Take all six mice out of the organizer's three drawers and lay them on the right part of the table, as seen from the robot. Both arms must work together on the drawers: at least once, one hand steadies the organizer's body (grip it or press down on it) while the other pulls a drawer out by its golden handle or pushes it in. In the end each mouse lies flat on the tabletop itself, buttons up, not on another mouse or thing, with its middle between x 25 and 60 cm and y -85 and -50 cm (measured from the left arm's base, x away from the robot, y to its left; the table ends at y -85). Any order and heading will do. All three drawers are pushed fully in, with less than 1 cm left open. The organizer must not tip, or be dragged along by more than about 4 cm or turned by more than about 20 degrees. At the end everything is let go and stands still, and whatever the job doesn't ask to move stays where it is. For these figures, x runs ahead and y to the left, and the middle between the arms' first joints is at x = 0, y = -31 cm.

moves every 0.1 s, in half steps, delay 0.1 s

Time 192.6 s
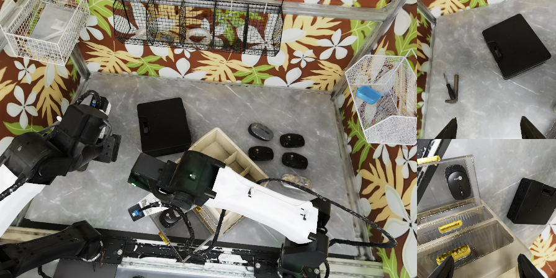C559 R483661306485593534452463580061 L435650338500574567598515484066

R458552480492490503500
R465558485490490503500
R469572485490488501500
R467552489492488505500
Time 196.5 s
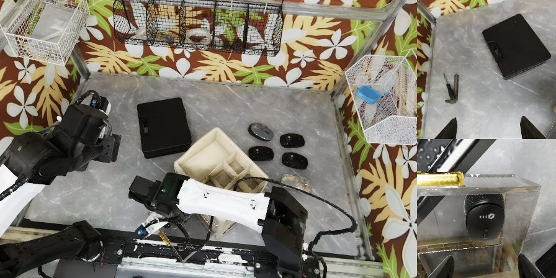C559 R479700303495599516435484575061 L435650338500574567598515484066

R502522500
R502526500
R504528502498500498500
R502528502
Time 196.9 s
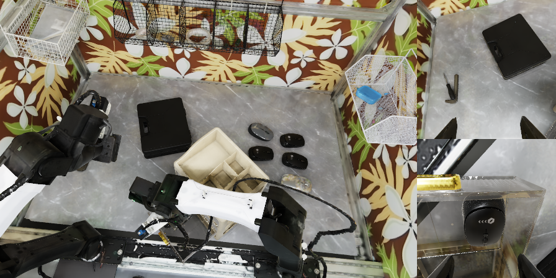C559 R478702304495598516435484574061 L435650338500574567598515484066

R502526502
R500526500
R502526500
R504522500
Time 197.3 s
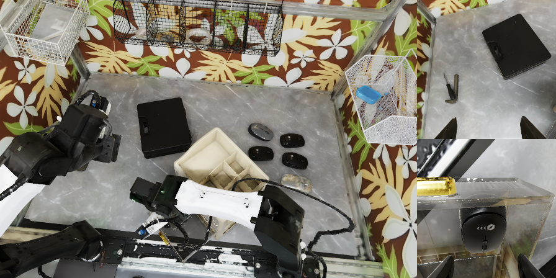C559 R478705304495599516435484575061 L435650338500574567598515484066

R504522500498502500500
R502524500
R502526500
R502526500
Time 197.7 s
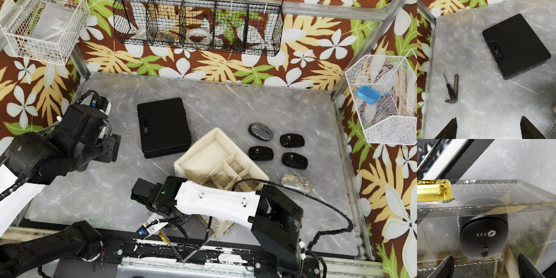C559 R478708304494599516436484575061 L435650338500574567598515484066

R502528500
R504528500
R504524500
R504522500
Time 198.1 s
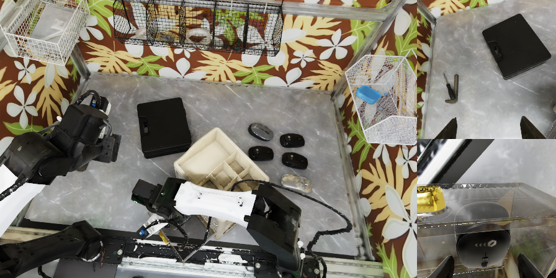C559 R477711305494599516436484575061 L435650338500574567598515484066

R504524500
R504526500
R504528500
R504524500
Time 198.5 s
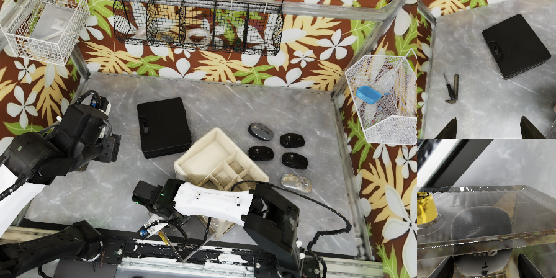C559 R477713305494599516436484575061 L435650338500574567598515484066

R506516499
R504512500
R504510500
R504508500
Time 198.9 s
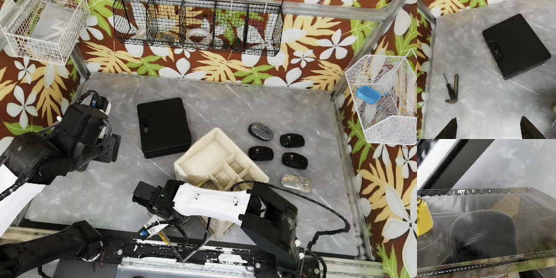C559 R477715305494599515436485575061 L435650338500574567598515484066

R504508500
R504508500
R504506500
R504504500
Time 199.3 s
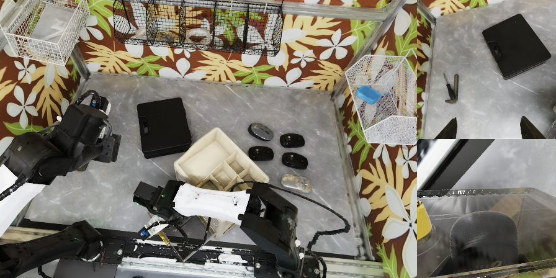C559 R477715305494599515436485575061 L435650338500574567598515484066

hold
hold
hold
R502500500498500500460
R502498500498500500460
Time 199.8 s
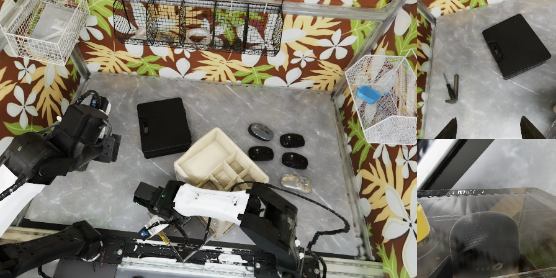C559 R478716305494599515436485575060 L435650338500574567598515484066

R502500498498500500460
R502500498498500500460
R502498498498500500460
hold
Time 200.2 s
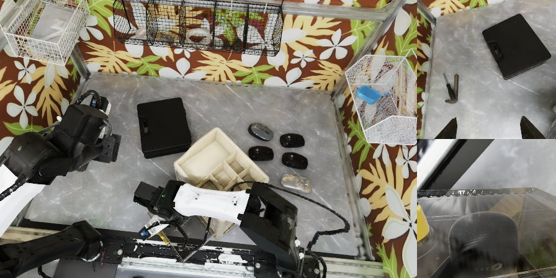C559 R478716305494599515436485575059 L435650338500574567598515484066

hold
R501484494
R501472490
R503452486
R506434479
R504416478
R498402482503500508490
R494398478505500508490
